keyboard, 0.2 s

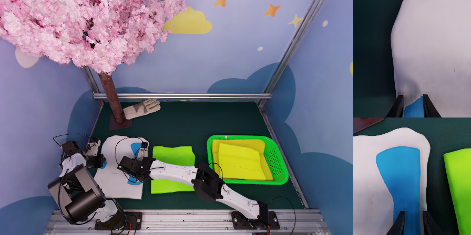R -182 832 386, -19 74 64, 97 26 0, 27. L -393 825 388, 10 86 49, 99 -11 -1, 28. Camera 879, 1 77 64, 100 -1 0

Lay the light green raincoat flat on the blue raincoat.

R> r9 j1 z24 L> r9 z19
